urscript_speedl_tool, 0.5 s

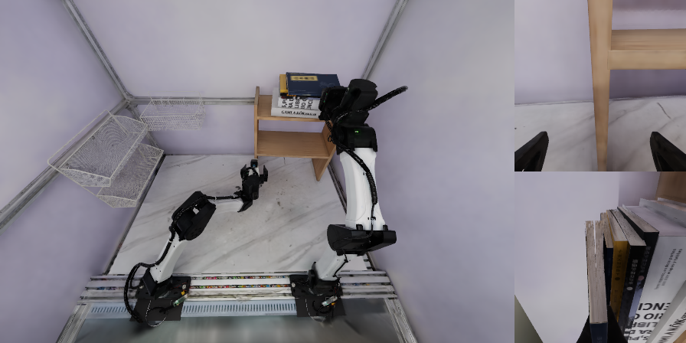R 236 252 559, -5 -1 100, -1 100 1, 6. L -7 655 569, 5 7 100, 100 1 -5, 90. Camera 795, 1 77 63, 100 -1 0

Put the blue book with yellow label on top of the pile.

speedl(in_tool([0.000, 0.000, 0.000, 0.00, 0.00, 0.00]), a=5) # right
rq_move(254) # right
speedl(in_tool([-0.002, 0.002, 0.001, -0.01, 0.00, 0.00]), a=5) # left
rq_move(6) # left
